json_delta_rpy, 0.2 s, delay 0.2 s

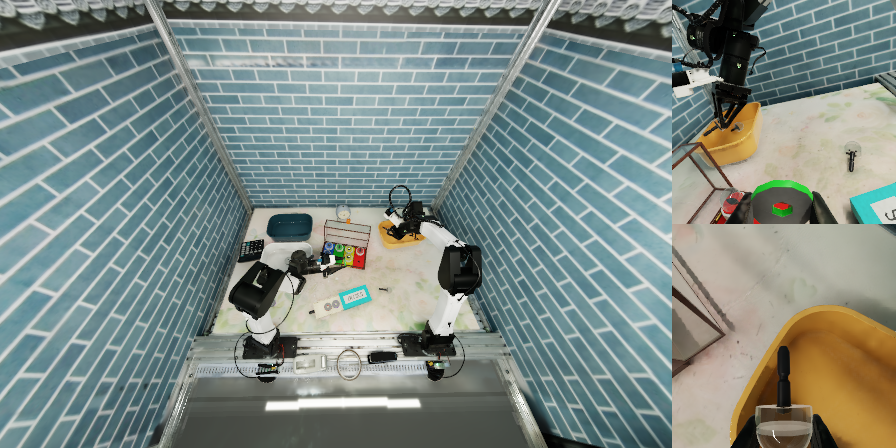R 482 -229 111, 45 36 -82, 66 -75 3, 30. L 279 22 165, 14 -99 -1, -95 -14 -28, 33. Camera -107 61 891, 63 -1 -77, -1 -100 1

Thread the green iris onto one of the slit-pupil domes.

{"right": {"position": {"x": -10.3, "y": 10.9, "z": 6.4}, "rotation": {"roll": 0.9, "pitch": -2.4, "yaw": 3.8}, "grip": 0.21}, "left": {"position": {"x": 1.8, "y": 0.4, "z": 0.0}, "rotation": {"roll": 0.0, "pitch": 4.2, "yaw": 0.8}, "grip": 0.25}}
